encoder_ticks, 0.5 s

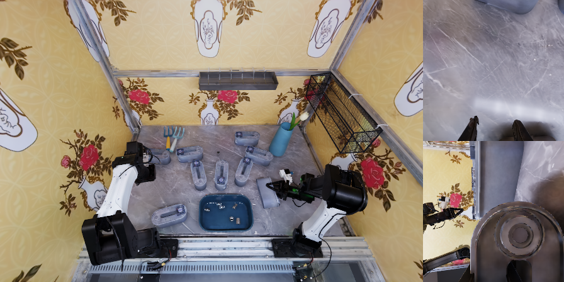R joints -21 104 32 -19 -79 -5, 259 -229 60, 36 91 -19, -1 -20 -98, 23. L joints 10 74 60 -59 0 0, 268 352 148, 30 5 -95, 17 -98 0, 35. Camera -135 48 886, 64 1 -76, 0 -100 -1
1804,3230,2411,1830,1147,1994,23,2160,2894,2735,1379,2049,2048,35

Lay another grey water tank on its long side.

1795,3288,2391,1895,1109,1986,0,2160,2894,2735,1379,2049,2048,35
